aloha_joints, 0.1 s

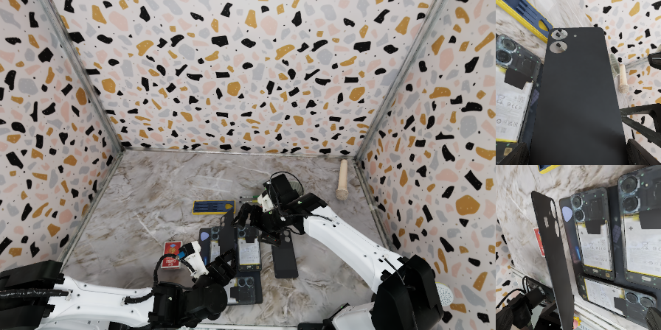R joints 32 83 64 -43 -28 49, 245 -55 164, 10 62 -78, -13 -77 -63, 104. L joints -83 79 31 8 -53 -93, 173 13 131, 86 -36 -37, 10 -60 79, 78. Camera -99 -40 831, 68 -1 -74, 1 -100 3
[-1.440, 1.374, 0.545, 0.132, -0.923, -1.615, 0.74, 0.564, 1.441, 1.113, -0.757, -0.493, 0.855, 1.00]

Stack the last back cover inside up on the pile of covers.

[-1.443, 1.296, 0.520, 0.331, -0.910, -1.671, 0.64, 0.451, 1.261, 0.999, -0.576, -0.716, 0.920, 1.00]
